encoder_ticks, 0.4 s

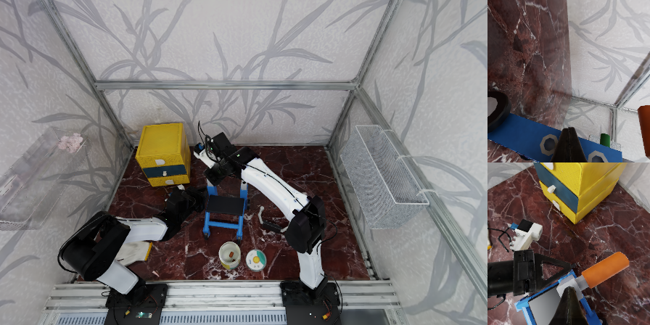R joints 43 112 113 -54 -7 -9, 363 56 249, 36 51 -78, 81 -58 -1, 0. L joints -31 92 31 44 -4 -97, 371 88 129, 84 -44 -31, 33 -5 94, 0. Camera -119 -61 903, 63 -1 -77, -1 -100 1
2542,3322,3338,1433,1963,1941,0,1693,3098,2396,2545,1999,941,0

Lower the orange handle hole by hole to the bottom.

2542,3322,3336,1433,1963,1940,0,1669,3107,2409,2548,1989,938,0
